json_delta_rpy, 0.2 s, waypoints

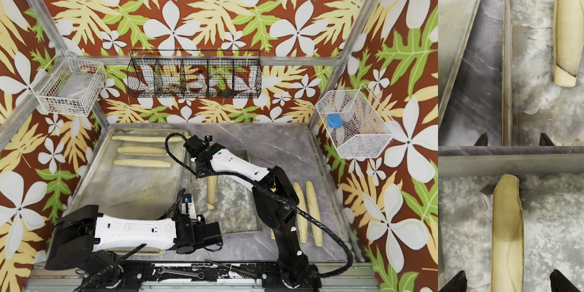R 389 -25 115, 50 -6 -87, 0 -100 7, 65. L 173 43 90, 65 7 -75, 12 -99 2, 43. Camera -118 -57 881, 63 0 -78, 0 -100 0

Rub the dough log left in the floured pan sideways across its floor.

{"right": {"position": {"x": -0.9, "y": 0.7, "z": -2.9}, "rotation": {"roll": -1.3, "pitch": 0.6, "yaw": 0.0}, "grip": 0.70}, "left": {"position": {"x": 0.7, "y": 3.2, "z": -9.0}, "rotation": {"roll": 1.1, "pitch": -0.3, "yaw": 0.5}}}
